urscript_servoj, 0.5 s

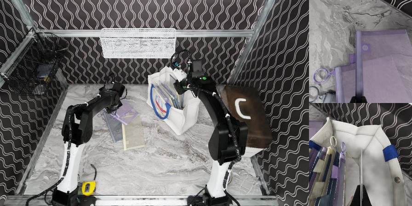R joints 10 110 107 -39 -12 -25, 517 -174 247, 67 34 -66, 58 -79 18, 2. L joints -18 137 110 -45 -24 -55, 526 212 24, 39 31 -86, 65 -76 2, 10. Camera -129 -55 885, 63 0 -78, 0 -100 0
servoj([0.1810, 1.9201, 1.8646, -0.6881, -0.2130, -0.4371]) # right
rq_move(249) # right
servoj([-0.3084, 2.3943, 1.9216, -0.7829, -0.4215, -0.9585]) # left
rq_move(228) # left

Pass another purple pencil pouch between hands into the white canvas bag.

servoj([0.1825, 1.8870, 1.7972, -0.6434, -0.2237, -0.4390]) # right
rq_move(186) # right
servoj([-0.3397, 2.2788, 1.9750, -0.9969, -0.3933, -0.9530]) # left
rq_move(255) # left
